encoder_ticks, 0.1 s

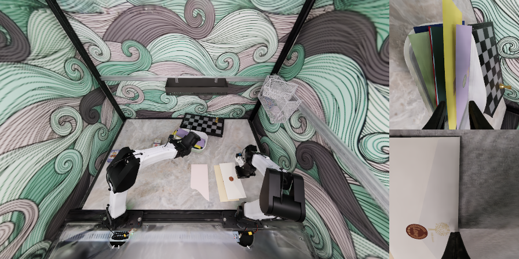R joints -13 88 44 -47 -3 -19, 221 -346 25, 1 6 -100, 10 -99 -6, 0. L joints -47 119 87 -22 -35 -100, 418 -11 117, 76 2 -65, 59 -44 68, 30. Camera -59 -63 801, 65 0 -76, 0 -100 0
1894,3046,2544,1519,2008,1831,0,1514,3399,3042,1800,1653,906,30

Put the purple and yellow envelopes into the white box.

1889,3052,2543,1510,2009,1826,0,1469,3346,2997,1943,1805,960,44
